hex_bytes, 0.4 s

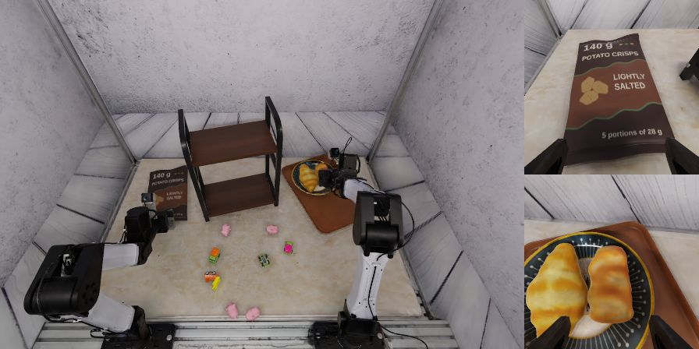R 273 790 693, -8 65 76, 99 0 10, 71. L -396 799 515, -12 48 87, 99 4 11, 87. Camera 886, -1 75 66, 100 1 0

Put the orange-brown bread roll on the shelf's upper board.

84680A9458118027F3346800800800800800800000
